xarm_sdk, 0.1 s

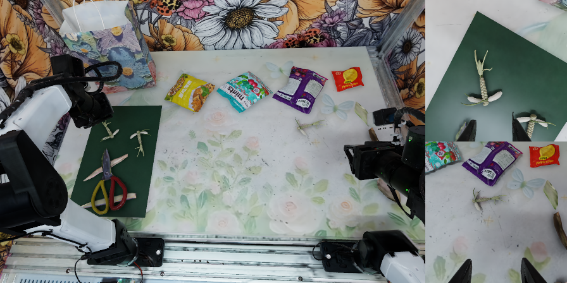R 234 -279 160, 73 11 -67, 14 -99 0, 46. L 365 415 105, 31 15 -94, 47 -88 1, 34. Camera -20 30 702, 45 7 -89, 3 -100 -6
right.set_servo_cartesian([234.3, -278.9, 159.9, -179.8, -47.9, 8.0])
right.set_gripper_position(420)
left.set_servo_cartesian([365.3, 414.5, 105.4, 179.3, -20.3, 28.4])
left.set_gripper_position(312)

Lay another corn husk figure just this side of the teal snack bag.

right.set_servo_cartesian([234.3, -278.9, 159.9, -179.8, -47.8, 8.0])
right.set_gripper_position(418)
left.set_servo_cartesian([363.1, 431.6, 72.6, 180.0, -19.1, 32.9])
left.set_gripper_position(310)
